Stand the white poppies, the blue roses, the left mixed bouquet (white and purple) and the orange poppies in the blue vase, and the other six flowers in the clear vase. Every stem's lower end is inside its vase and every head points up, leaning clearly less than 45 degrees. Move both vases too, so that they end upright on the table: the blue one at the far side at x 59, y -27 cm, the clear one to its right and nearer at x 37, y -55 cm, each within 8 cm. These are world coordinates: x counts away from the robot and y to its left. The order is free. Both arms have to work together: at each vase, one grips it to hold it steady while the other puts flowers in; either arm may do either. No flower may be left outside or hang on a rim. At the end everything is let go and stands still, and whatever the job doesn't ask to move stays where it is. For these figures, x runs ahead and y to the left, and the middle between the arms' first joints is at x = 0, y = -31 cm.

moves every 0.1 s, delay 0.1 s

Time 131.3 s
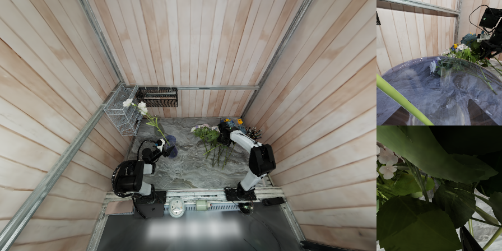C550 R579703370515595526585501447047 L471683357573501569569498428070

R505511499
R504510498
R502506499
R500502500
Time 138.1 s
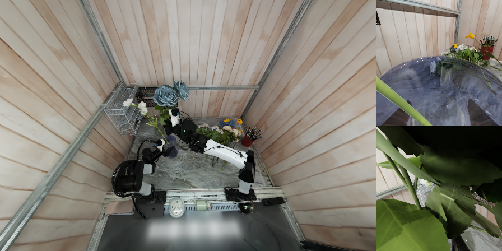C550 R467613358425493566564520574025 L471683357573501569569498428070

R497507501
R498504501
R499502500
hold
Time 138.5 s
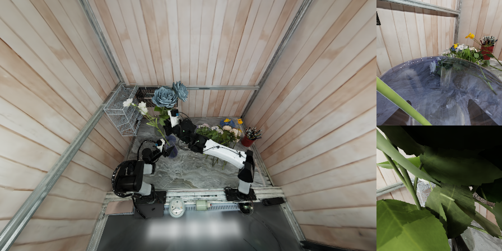C550 R466615358425495566564520574025 L471683357573501569569498428070

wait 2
R501507500496500494490
R500515500491499487490
R498528502489500484490
R496535502489500485490
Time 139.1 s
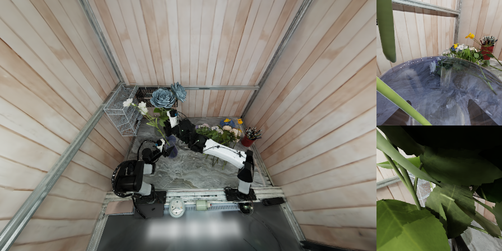C550 R466619358425503566565518574025 L471683357573501569569498428070

R496538502491500488490
R495543503492500490490
R495542503494500492490
R496538503495500494490
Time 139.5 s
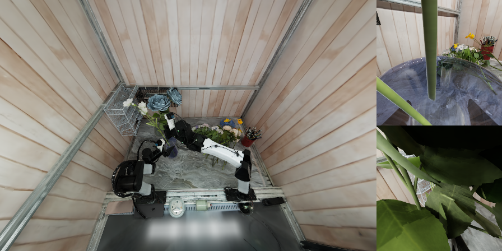C550 R464630359426519565567515572025 L471683357573501569569498428070

R495541503495501495490
R496542502495501495490
R497538502496501496490
R497535502496501497490
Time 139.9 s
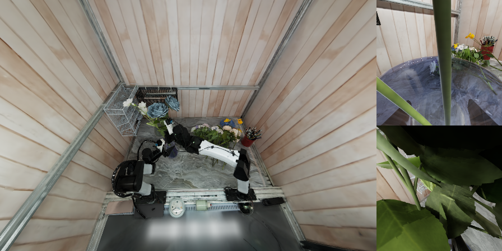C550 R463646359429530563569513572025 L471683357573501569569498428070

R497531503497501498490
R497528502497501498490
R497517502
R497513502499501501490
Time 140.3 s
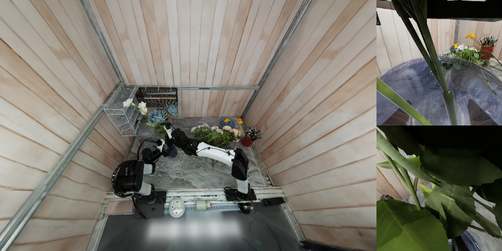C550 R463659359431538562570511571025 L471683357573501569569498428070

R498510502499502501490
R497510502
R497510503500502501490
R498509504
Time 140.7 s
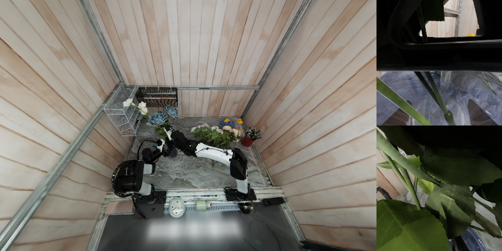C550 R463664359432541561570511570025 L471683357573501569569498428070

R499507504500502501490
R500506503
R500506503500502501490
R499507503
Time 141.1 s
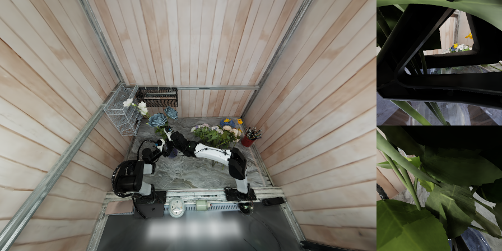C550 R463667359433542561570510570025 L471683357573501569569498427070

R499506503499502500490
R499504503
R500501503
R500501502
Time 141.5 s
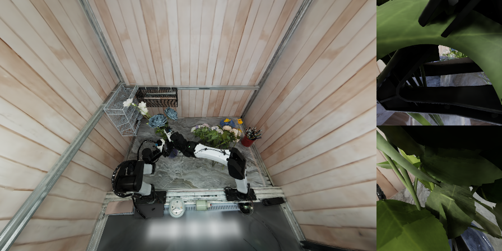C550 R463669359433543561570510570025 L471683357573501569569498427070

R500501502
R500501502
R500501503
R500501502
R500501502
hold
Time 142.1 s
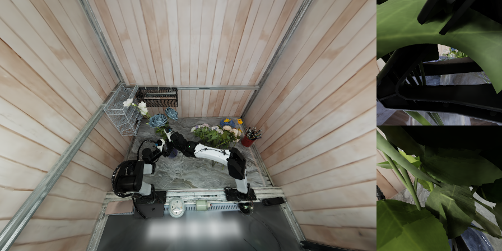C550 R463669359433543561571511570025 L471683357573501569569498427070

hold
hold
hold
hold
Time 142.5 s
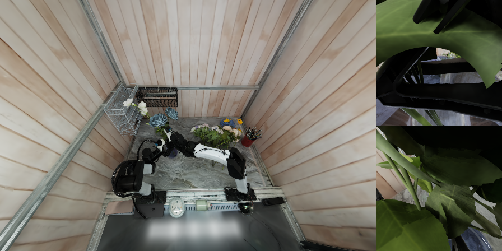C550 R463669360434543562572511569025 L471683357573501569569498427070

R500501499500500500520
R500501499500500500520
R500501500500500500517
R499503498
R499503497
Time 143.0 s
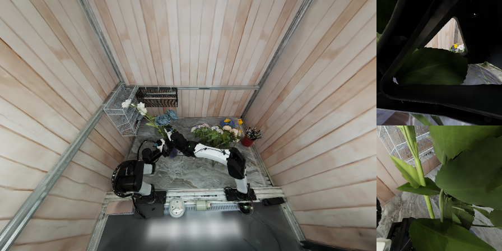C550 R463668361435542563573511568043 L471683357573501569569498427070

R499503497
R499503497
R499503498
R520501482
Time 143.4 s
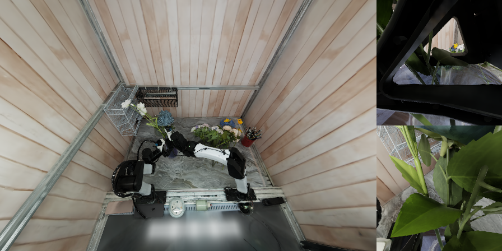C550 R463668361435542563573511568043 L471683357573501569569498427070

R540499467
R561498456498500498500
R570497454497502497500
R574495467494508497500 L498500501
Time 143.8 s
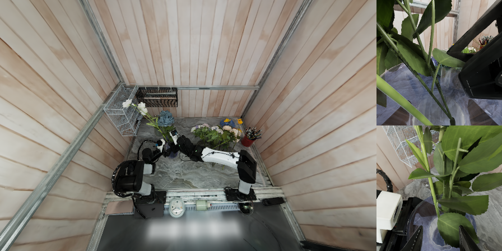C550 R474668351433541562571512569043 L472683357573501568568498427070

R580493480493514497500 L498500501
R583483495492521499500
R587478504492525499500
R590481513490529498500
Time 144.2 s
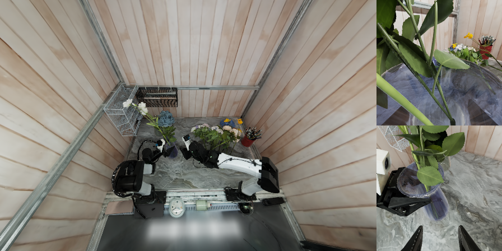C550 R496669343442550564578514561043 L472683357573501568568498427070

R593489516488530496500
R594497515486531495500
R593497512486530495500
R591495510487530496500
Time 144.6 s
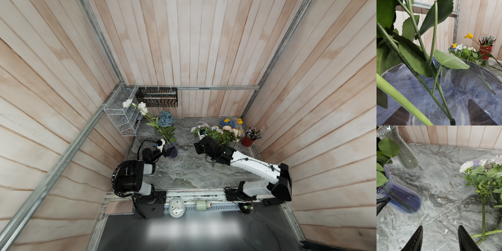C550 R523667349464562570593517534043 L472683357573501568568498427070

R590492509488529496500
R589495508489528496500
R587498507488527496500
R584503505488526497500
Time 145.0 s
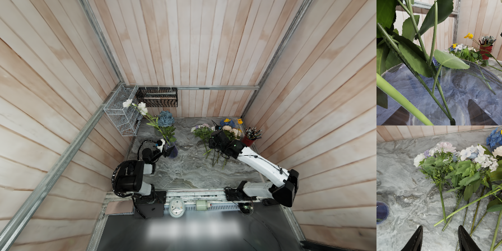C550 R550670355490573567599513501043 L472683357573501568568498427070

R581504504488525497500
R578507503489524497500
R576509504488523497500
R574511506488523496500
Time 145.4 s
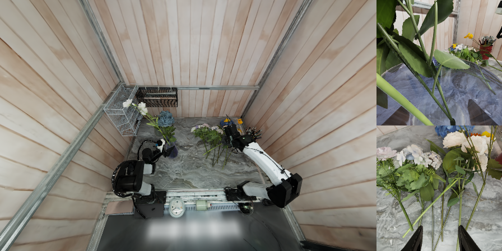C550 R578674359512582556595508469043 L472683357573501568568498427070

R573510507488522496500
R548503503493513497500
R524495499497505497500
R505489496
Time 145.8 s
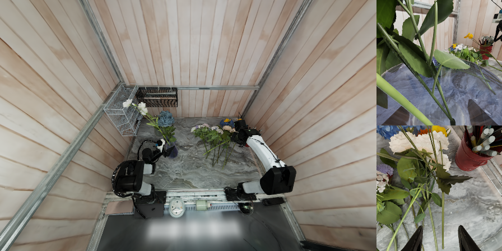C550 R599681362526588539584500445043 L472683357573501568568498427070

R501487497501498498500
R501488497502498498500
R501488498502498498500
R501490498
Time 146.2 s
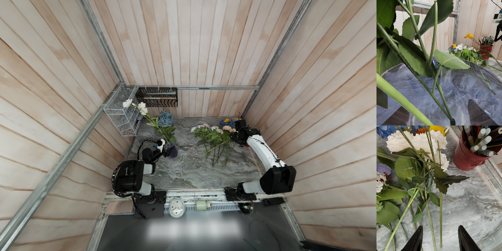C550 R599680362526589538584499446043 L472683357573501568568498427070

R501490498
R502492498
R502494499
R502497500
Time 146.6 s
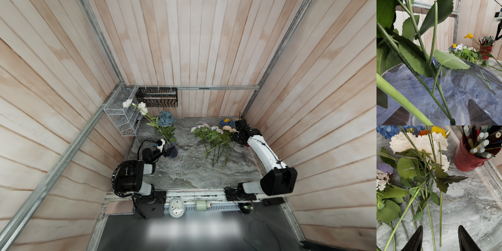C550 R599678361526588540585499447043 L472683357573501568568498427070

R502499500
hold
hold
hold
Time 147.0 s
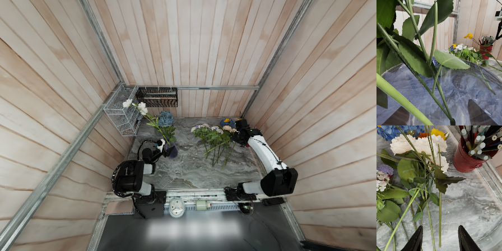C550 R600678361526588540585499447043 L472683357573501568568498427070

hold
R504514507499500501488
R509527513499500501488
R510534516499500501494
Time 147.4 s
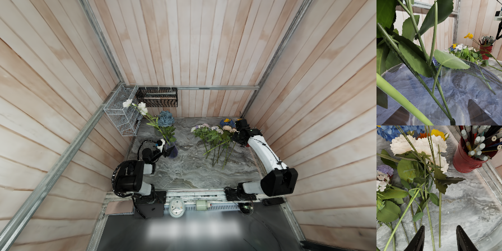C550 R600678362527587541585499447035 L472683357573501568568498427070

R510545519
R508545521498499502500
R507541522500499503500
R504530517500499503500
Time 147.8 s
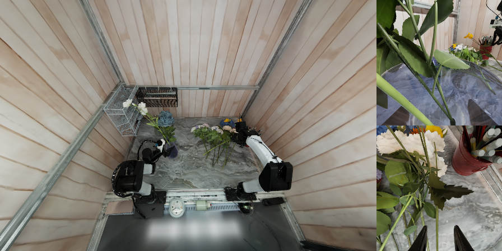C550 R604688366528588538584497446032 L472683357573501568568498427070

R503526515501499503500
R502525513501499503500
R503528511
R502528509
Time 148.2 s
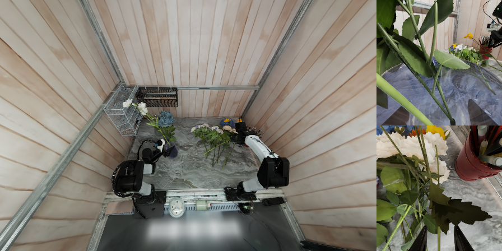C550 R606693370528587540584498446032 L472683357573501568568498427070

R501525508
R501522507
R501522505
R501522504
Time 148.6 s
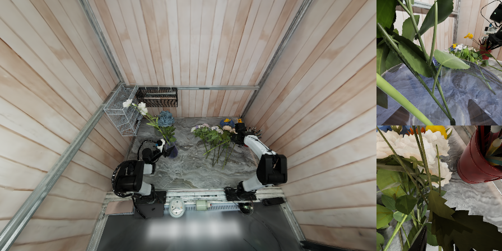C550 R606697372527587541585498447032 L472683357573501568568498427070

R501523504498499502500
R501521503498499502500
R500519502498499502500
R500517500498499503500
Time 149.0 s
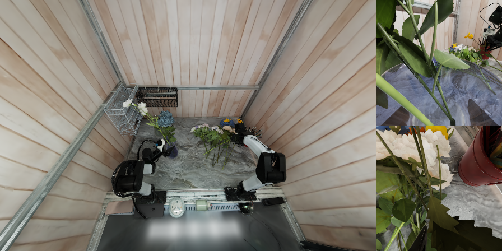C550 R607699373527587541585498447032 L472683357573501568568498427070

R499516499498500503500
R499516498497500503500
R499516498497500502500
R499513498497500502500
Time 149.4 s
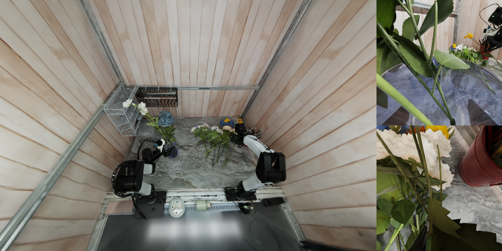C550 R607700373527587541585499447032 L472683357573501568568498427070

R499508499
R500502501
hold
hold
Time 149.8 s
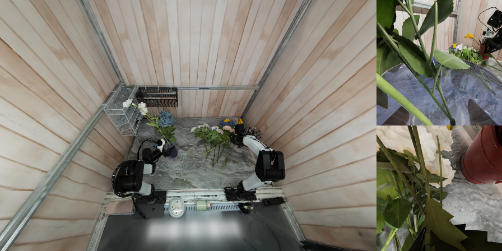C550 R607703373525588539585499447032 L472683357573501568568498427070

hold
hold
R500500500500500500468
R500500500500500500468
R500500500500500500488
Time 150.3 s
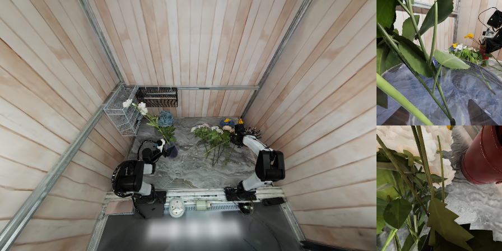C550 R607703373525589539585499447012 L472683357573501568568498427070

R500499500500500500490
R500499500500500500490
R500499500500500500490
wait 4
R490475496
R480450493
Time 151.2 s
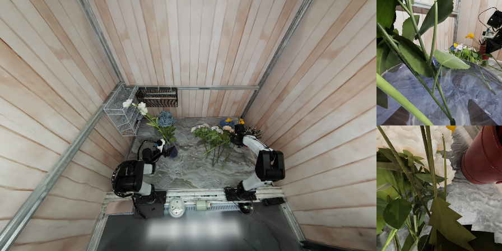C550 R607703373525589538585499447011 L472683357573501568568498427070

R471428490503498500490
R465415487506497500490
R462418478509493501490
R461426474510490501490
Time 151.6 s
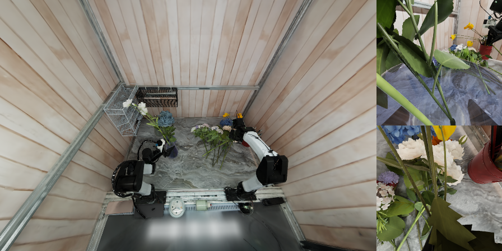C550 R597683374521587544588503452011 L472683357573501568568498427070

R458433472512486502490
R456433475514483502490
R453431479518481503490
R451430480520478504490
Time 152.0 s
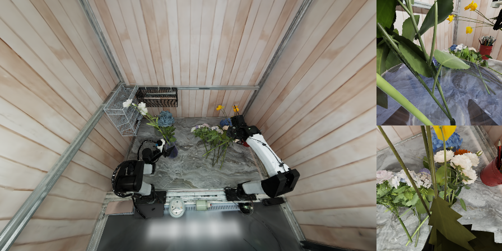C550 R582663367510581558594511469011 L472683357573501568568498427070

R449431481522476504490
R448430482523475504490
R445429483524474505490
R443427485526474506490
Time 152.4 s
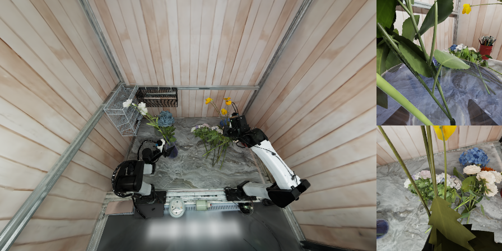C550 R564644361491568572598518496011 L472683357573501568568498427070

R441426484527474507490
R439426483527474508490
R437426482528474509490
R436426481528474509490
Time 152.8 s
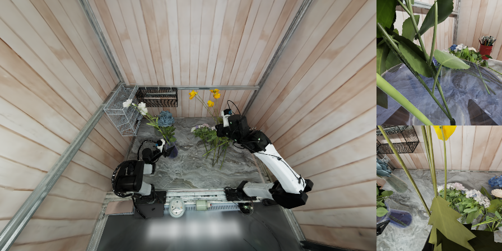C550 R545627355466552578594519528011 L472683357573501568568498427070

R432432481527475509490
R429435482526475509490
R426441481526476509490
R426442480526476510490
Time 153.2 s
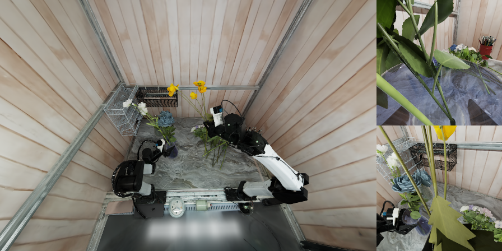C550 R523612349443533575582515556010 L472683357573501568568498427070

R424445482525476510490
R423446485525477511490
R422458495522480511490
R421471502520482511490
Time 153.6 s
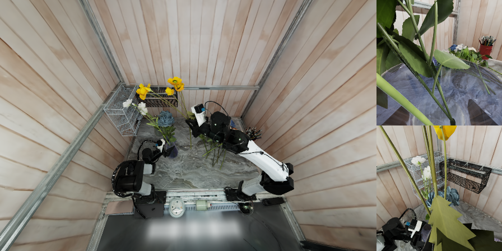C550 R498604346425517564565505575010 L472683357573501568568498427070

R428490515515488509490
R434501524511492509490
R440507528508495509490
R444507532507496509490
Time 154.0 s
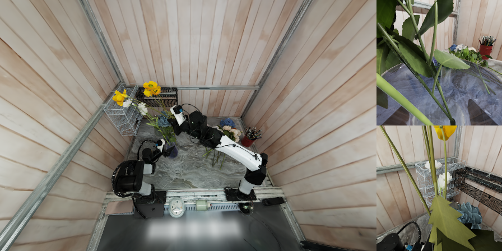C550 R473611353418512556556499583010 L472683357573501568568498427070

R465493520507497510490
R485481508507498509490
R500470498507499509490
R504462495507499510490
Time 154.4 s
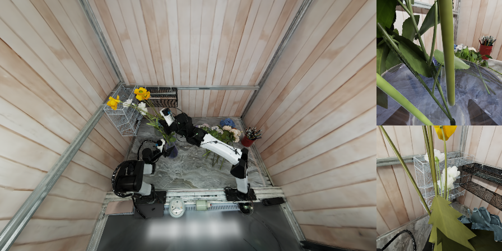C550 R460620360417512554555499584010 L472683357573501568568498427070

R504465495506499509490
R504467495505499509490
R503473495505499507490
R503481495503499505490
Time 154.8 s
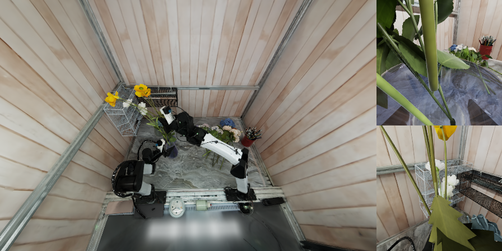C550 R460615360416506554554499584010 L472683357573501568568498427070

R503488496502499503491
R504491497
R504493498
R503496498
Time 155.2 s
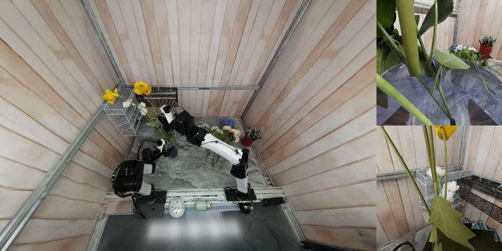C550 R460612359416502554554499584010 L472683357573501568568498427070

R502499499
R500503500
R499505501
R498506501
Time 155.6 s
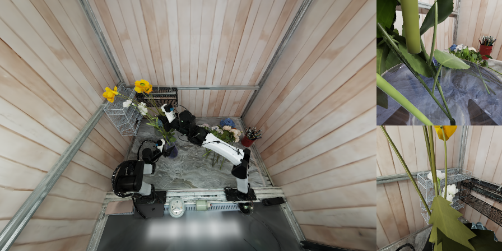C550 R461610359416500554554499584010 L472683357573501568568498427070

R498506501
R498506501
R499506501
R499506501
R499506501
R498506501
R498505501
R499505501
R499505501
R499511499502500494491
R499516498506499490491
R499529498505499491491
R500539498503499494491
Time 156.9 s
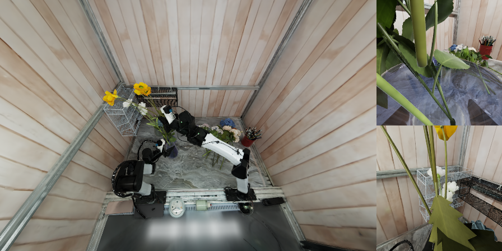C550 R461614359416504553553494584010 L472683357573501568568498427070

R501532497502499498491
R501521497503498503491
R501511497505498506491
R502504496505498508491
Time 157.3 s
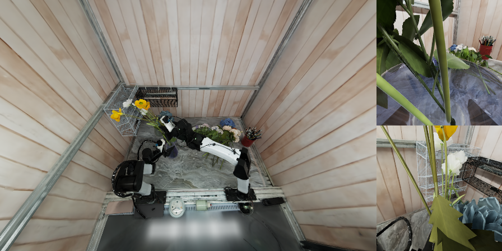C550 R460634358416514552551491585010 L472683357573501568568498427070

R501506497504497508491
R501510499503497508491
R501508500502497508491
R500512502501497507491
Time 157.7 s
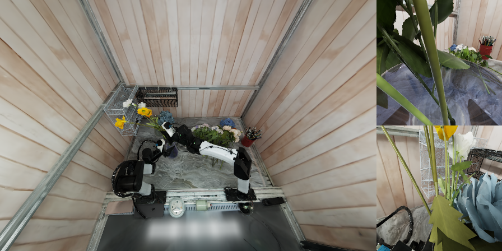C550 R460645357414514549549491587010 L472683357573501568568498427070

R498512502500497508491
R497517503499497507491
R497514503499498505491
R494516504498498504491
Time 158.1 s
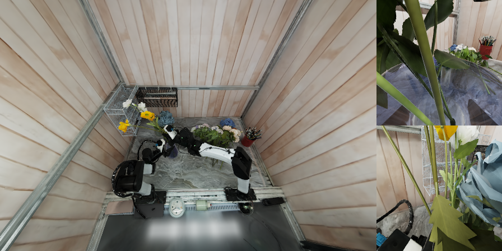C550 R460650357412511547546492588010 L472683357573501568568498427070

R493519504497497503491
R492524504496497502491
R493527504496498501491
R494524503496498501491
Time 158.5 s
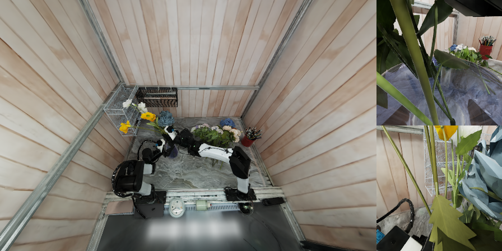C550 R460653357411509545544494590010 L472683357573501568568498427070

R494520503497499501491
R495518504497499501491
R495517504497499501491
R495520504497499501491
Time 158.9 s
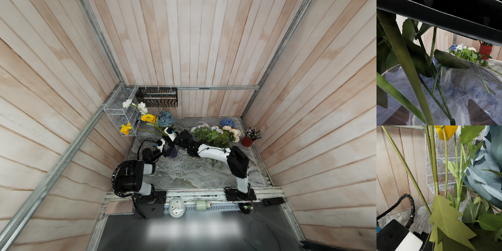C550 R459656357410509543543495590010 L472683357573501568568498427070

R495519504497499500491
R496517504497500500491
R497513504
R497511504
